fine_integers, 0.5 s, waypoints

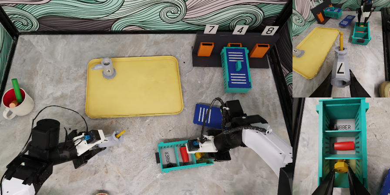R 200 -195 40, -10 46 -88, 99 14 -4, 30. L 210 143 131, 37 -73 -57, -92 -37 -11, 36. Camera 3 2 901, 43 -1 -90, 0 -100 0
19980,-19504,4046,-17935,-20449,-4065,2996,21043,14260,13147,19982,-14349,11341,3592

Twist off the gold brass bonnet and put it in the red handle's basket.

20218,-19410,3919,-17932,-20530,-4260,3748,21038,14269,13145,19965,-14356,11333,0
